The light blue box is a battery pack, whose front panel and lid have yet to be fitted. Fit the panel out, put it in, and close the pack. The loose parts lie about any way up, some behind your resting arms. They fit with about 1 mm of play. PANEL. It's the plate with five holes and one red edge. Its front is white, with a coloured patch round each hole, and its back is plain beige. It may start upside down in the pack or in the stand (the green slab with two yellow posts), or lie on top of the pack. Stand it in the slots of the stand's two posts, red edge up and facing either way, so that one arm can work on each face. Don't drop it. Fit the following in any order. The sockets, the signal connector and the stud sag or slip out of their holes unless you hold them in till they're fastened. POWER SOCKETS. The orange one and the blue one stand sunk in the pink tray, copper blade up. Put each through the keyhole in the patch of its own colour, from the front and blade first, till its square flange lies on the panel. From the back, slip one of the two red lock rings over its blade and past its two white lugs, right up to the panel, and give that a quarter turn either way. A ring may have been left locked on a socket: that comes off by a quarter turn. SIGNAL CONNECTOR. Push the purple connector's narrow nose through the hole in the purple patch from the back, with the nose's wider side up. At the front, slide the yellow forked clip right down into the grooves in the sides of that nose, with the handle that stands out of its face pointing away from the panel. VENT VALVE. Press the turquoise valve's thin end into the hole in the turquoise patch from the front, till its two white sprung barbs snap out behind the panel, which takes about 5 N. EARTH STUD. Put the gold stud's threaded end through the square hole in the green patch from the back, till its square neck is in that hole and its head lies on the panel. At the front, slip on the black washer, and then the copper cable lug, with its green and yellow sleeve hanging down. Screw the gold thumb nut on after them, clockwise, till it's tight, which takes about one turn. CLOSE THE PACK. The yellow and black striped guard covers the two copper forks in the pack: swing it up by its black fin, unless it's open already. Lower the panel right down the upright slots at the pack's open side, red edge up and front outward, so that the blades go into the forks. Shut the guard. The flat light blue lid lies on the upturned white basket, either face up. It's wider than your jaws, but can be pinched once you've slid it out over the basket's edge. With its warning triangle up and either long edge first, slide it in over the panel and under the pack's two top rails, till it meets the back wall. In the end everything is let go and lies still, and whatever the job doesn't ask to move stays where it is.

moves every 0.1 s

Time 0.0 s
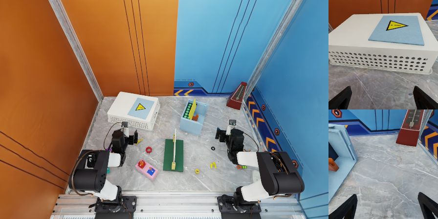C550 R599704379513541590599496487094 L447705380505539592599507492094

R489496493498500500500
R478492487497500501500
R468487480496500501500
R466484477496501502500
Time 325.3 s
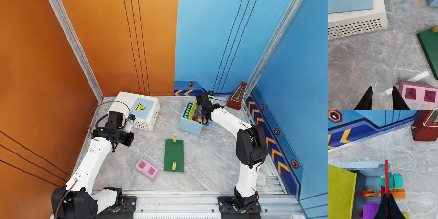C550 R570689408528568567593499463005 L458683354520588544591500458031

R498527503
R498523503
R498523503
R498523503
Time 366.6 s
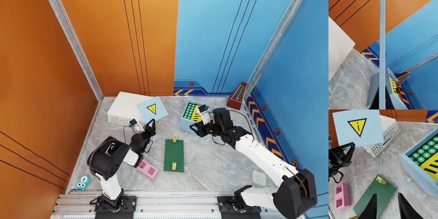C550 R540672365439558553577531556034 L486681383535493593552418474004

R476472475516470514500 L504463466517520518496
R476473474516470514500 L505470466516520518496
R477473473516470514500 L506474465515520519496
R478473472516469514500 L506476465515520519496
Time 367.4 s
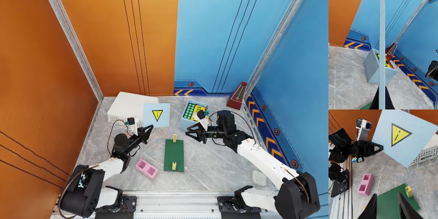C550 R531664352409534524534528590034 L486671365570497571559446440004

R483479468516470514500 L504493464512520521496
R484483468515470514500 L504494464513520521496
R484487468514469513500 L504493465513520521496
R485490468513469513500 L504491467514520520496
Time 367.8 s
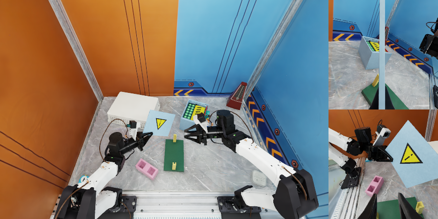C550 R526660344402520503507517598034 L487673354583511555554462425004

R485490466513469513500 L503492468515520520496
R487489468513472513500 L502495467515520520496
R490488471512475512500 L501498468514519519496
R494489479509481510500 L501497475512515514496
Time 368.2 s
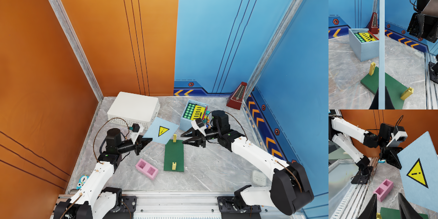C550 R523659337402513483484508598034 L487673345589523540545478414004

R496491486507486507500 L501497477511514513496
R498491491505490505500 L501496480511512511496
R498491493504492504500 L500493482512512510496
R498493493502494504500 L500492484512510508496
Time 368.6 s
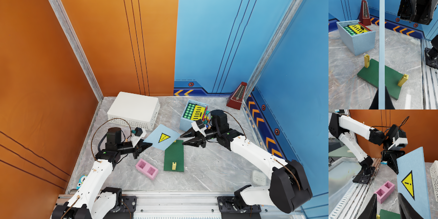C550 R522658336403511478478503598034 L487676340589533531537485408004

R498495493500494503500 L501490488511508506496
R499496495500495503500 L501490490510507505496
R500498497499497501500 L501488491510507504496
R500498499 L501488491511508505496
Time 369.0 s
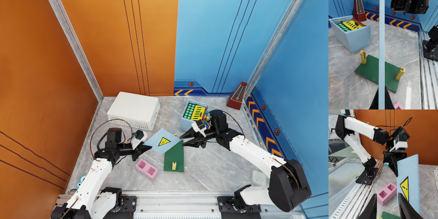C550 R522658334404509474474502597034 L486677337589537527533488406004

R500497500 L501489491511508505496
L502490493510506504496
L502490496508505502496
L502490499507503501496
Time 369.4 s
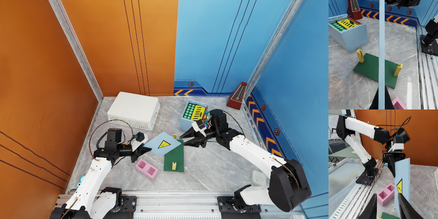C550 R522657334404508473474502596034 L486677334588540523529492405004

L502488501508502500496
L502487501508502499496
L502487502508502499496
L502487502507501499496
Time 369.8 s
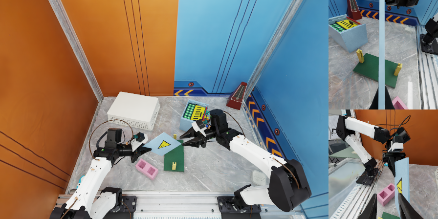C550 R522657334404509473474503596034 L486677334589540523528494404004

L502489501506501499496
L501493501504501499496
L501497501
L501499501
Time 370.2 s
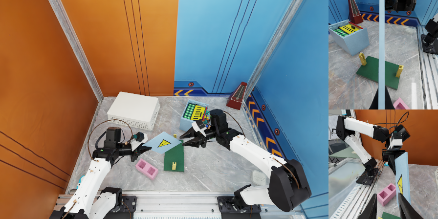C550 R522657334404509473473503596034 L486674334589539525528498404004

hold
hold
hold
hold
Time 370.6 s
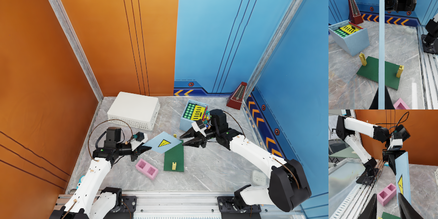C550 R522657334404509473474503596034 L486675335589539525527499404004

hold
hold
hold
R496500509500499501500
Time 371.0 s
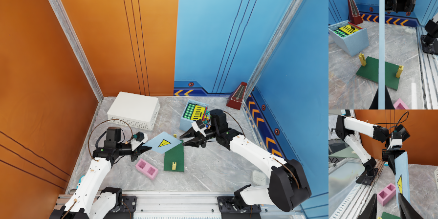C550 R522657334404509474474502597034 L486674334589538524527498404004

R492500516
R492501516
R492503515
R493502513498498501500
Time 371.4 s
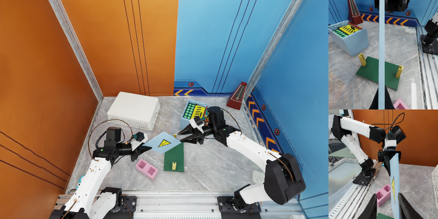C550 R520657339404509474474501597034 L486674334589538524527498404004

R493501514498498501500
R494502512497498501500
R496503507497498501500
R495502503498497501500
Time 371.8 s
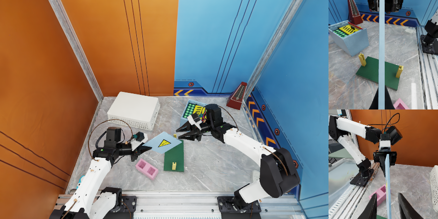C550 R518657343404508474474501597034 L486674334589538524527498404004

R493502501498497501500
R491502501498497501500
R490503501498498500500
R493503501
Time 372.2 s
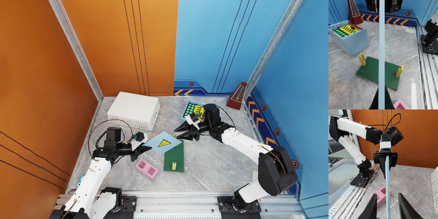C550 R516657343404507472472501596034 L486674334589538524527498404004

R495502502
R498503503
R498503503
R498504503
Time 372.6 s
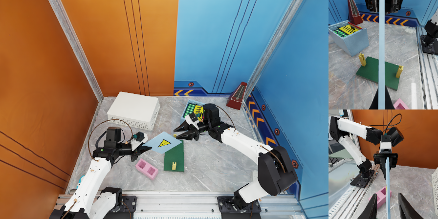C550 R515657343404507472472501596034 L486674334589538524527498404004

R498504503
R498504502
R499502501
hold
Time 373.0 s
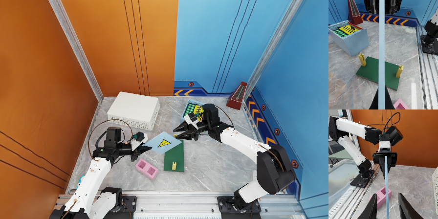C550 R515657344404507472472503596034 L486674334589538524527498404004

hold
hold
R496501499
R492501498
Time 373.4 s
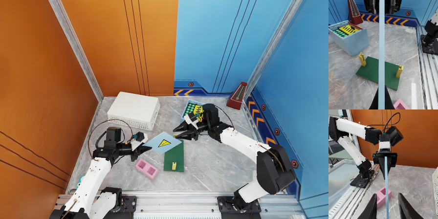C550 R514657343404507472472502596034 L486674334589538524527498404004

R489502497
R489503497
R489504498
R490505498
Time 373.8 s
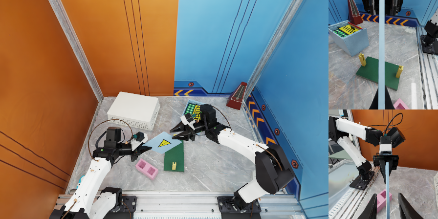C550 R510657342405507471471501596034 L486674334589538524527498404004

R493506499
R494506499
R494507499
R494507498
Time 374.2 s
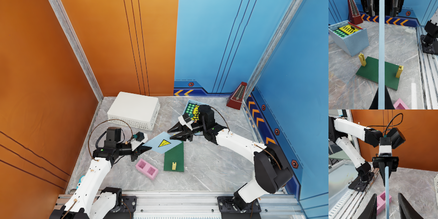C550 R508656342405507471471501596034 L486674334589538524527498404004

R494508498
R494508498
R496508499
R498508500
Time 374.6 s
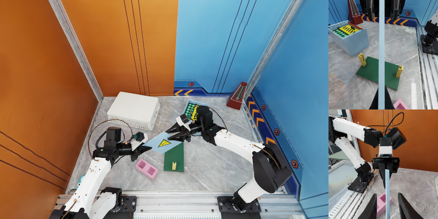C550 R506657341405507471471501596034 L486674334589538524527498404004

R500507500
R501507500
R501507500
R501507499
R501507499498500499465
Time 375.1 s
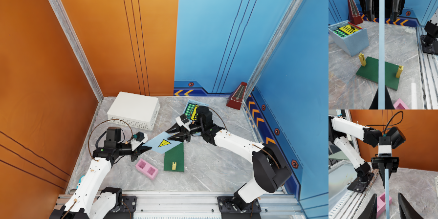C550 R505657341404507472472502596023 L486674334589538524527498404004

R501505500498500500465
R501502500499500500487
hold
hold
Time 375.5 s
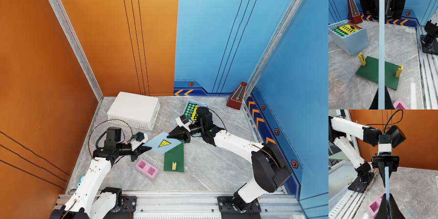C550 R506658341404507472472503596004 L486675334589539524527497404004

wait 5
L500499500501500500518
L500499500501500500518
L500499500501500500514
hold
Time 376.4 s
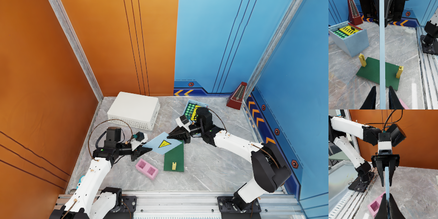C550 R506659341404507472472504596004 L486674334589538524527499404021

R500498500
R500498500
R500498500 L492498498
R500498500 L484495496
R500498500 L477492493
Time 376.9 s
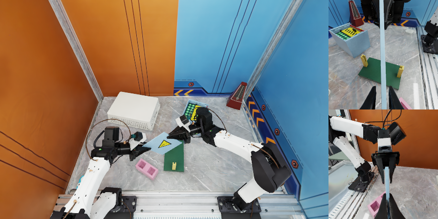C550 R506659341404507472472504596004 L484672335589537526527502404021

R500498500 L474494489497500500500
R500498500 L477497485495502500500
R500498499 L478499484494502500500
R508486504497501502496 L487501486495502500500
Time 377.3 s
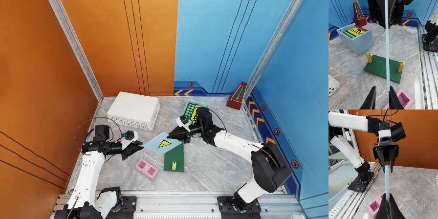C550 R506659341404507472472504596004 L476669334588538527529503404021

R516474508493504503496 L494503487495502499500
R516474508493504504496 L500504489495502499500
R521466510493506505496 L500503492495501498500
R524460508492507506496 L499502495495500498500
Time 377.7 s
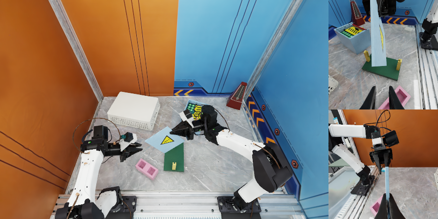C550 R510654345403503476476514596004 L475669332589539525526503404021

R527457509491508507496 L499502496495500498500
R531455511490509508496 L499501498496499498500
R532457512488509508496 L500500498497499499500
R530460511488509508496
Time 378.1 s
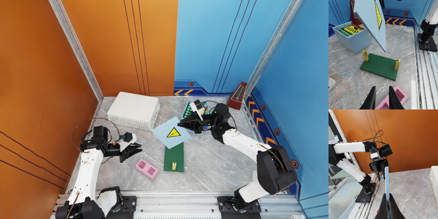C550 R519645351401495484483525595004 L475669331589538524526500404021

R531461511487510508496
R533462511486511509496
R531466510487511508496
R533468512487512509496
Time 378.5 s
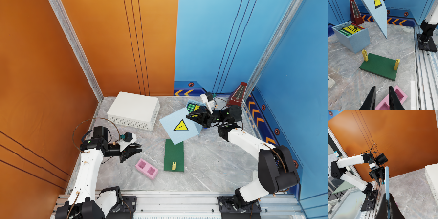C550 R528638356401490493489536593004 L475669331589538524527499404021

R535470514485513510496
R530474513487512510496
R533477516485513511496
R535479518484514512496
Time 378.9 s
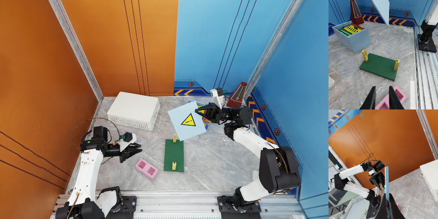C550 R539633361401485505496550587004 L475669331589538524527498404021

R530482516486513511496
R533487520485514512496
R534491521483515512496
R530493519486513512496
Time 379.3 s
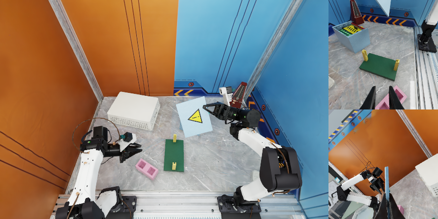C550 R549633366403482517502562578004 L475669331589538524527498404021

R533498522485514512496
R534501523484515513496
R531505522485514512496
R534510525484515512496
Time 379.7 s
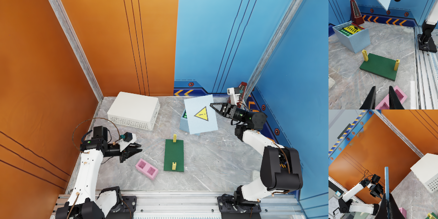C550 R557634369406480528506572569004 L475669331589538524527499404021

R534514526484515512496
R534514525485514511496
R534518525486514511496
R534520524486514511496
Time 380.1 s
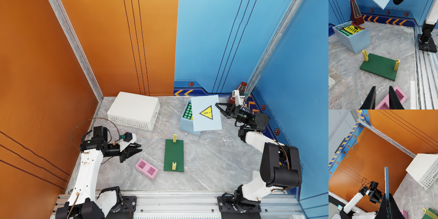C550 R567641376411480542507583555004 L475669331589538524527499404021

R534524523486515511496
R534526523487515511496
R534527522487515510496
R534528522488515510496
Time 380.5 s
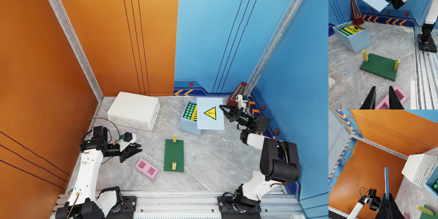C550 R576652381417482553506591540004 L475669331589538524527499404021

R527520517491513508496
R525522517492512508496
R526525517491512507496
R530532519490513508496
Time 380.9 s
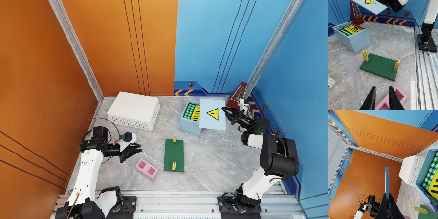C550 R583660385422485560505595530004 L475669331589538524527499404021

R526525515492512506496
R524526515493512506496
R524526514493512505496
R527534516492513506496
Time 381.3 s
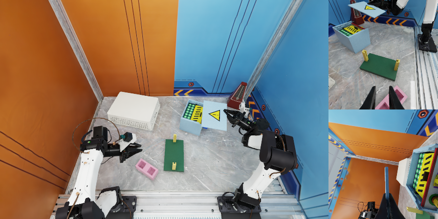C550 R589670389426488567502598520004 L475669331589538524527499404021

R524527514493512505496
R524528513494511504496
R522527512495511503496
R524529513495511503496
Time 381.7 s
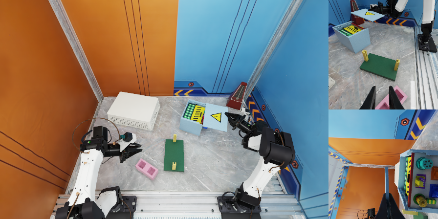C550 R595680392431492572498600509004 L475669331589538524527499404021

R523526513496511502496
R517514510499509501496
R515508510501508500496
R514506510501508499496
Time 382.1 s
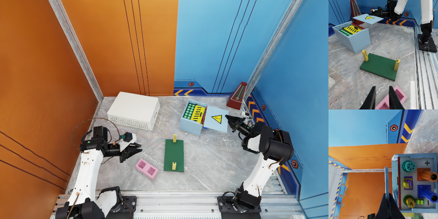C550 R598688393434495575496600503004 L475669331589538524527499404021

R515507510501508499496
R514507509501508499496
R513506508501507500496
R513506508501507500496
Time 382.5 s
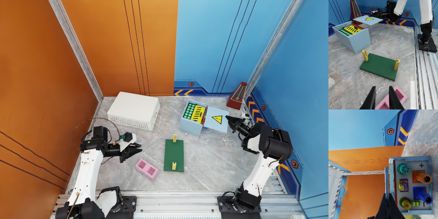C550 R599691394436496576495600501004 L475669331589538524527499404021

R513505508501507499496
R513504508501507499496
R512502507502506499496
R510501507502506499496
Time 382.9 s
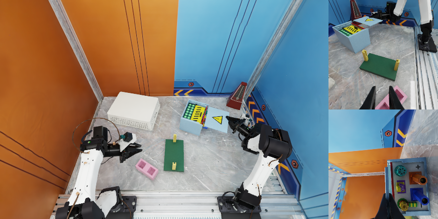C550 R601693395437497577494600499004 L475669331589538524527499404021

R509500506502505499496
R508497505503505499496
R508497505503505498496
R508497505503505499496
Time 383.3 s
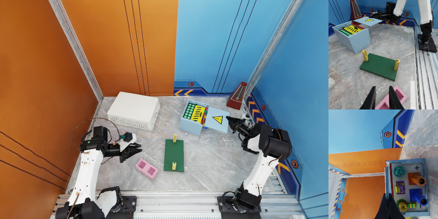C550 R601693395437497578494600499004 L475669331589538524527499404021

R507497504503505499496
R505497503503503499496
R502497501502502499496
R501497500
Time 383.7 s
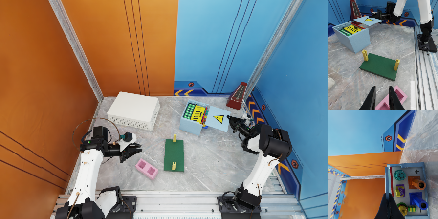C550 R603693397440496580495600501004 L475669331589538524527499404021

R500498500
hold
R499499499
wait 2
R497500503500499497496
R495501506499499494496
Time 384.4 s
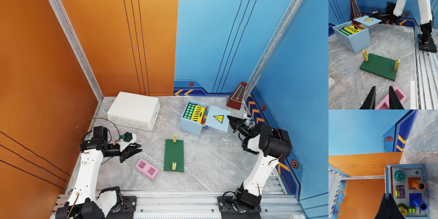C550 R603693397441496580497600502004 L475669331589538524527499404021

R494502507498499494496
R494500506498500496496
R490496505
R489492505
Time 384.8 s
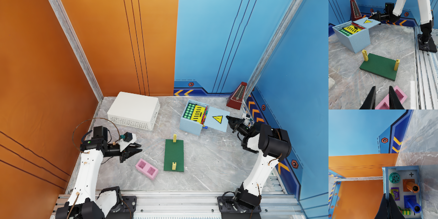C550 R603696398441501581500600499004 L475669331589538524527499404021

R489490504
R490489504
R490489504
R490489504
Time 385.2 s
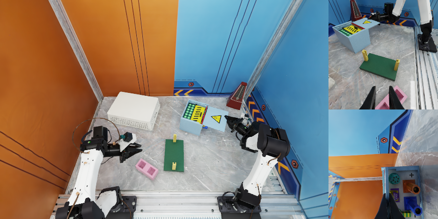C550 R601697399442501581501600499004 L475669331589538524527499404021

R490488503
R490488502
R490488501501497499496
R490488501501497499496
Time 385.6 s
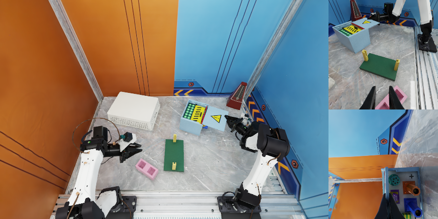C550 R601697400443501582501600499004 L475669331589538524527499404021

R490488501501496499496
R491489501502497500496
R491491501502497500496
R491492500502497500496
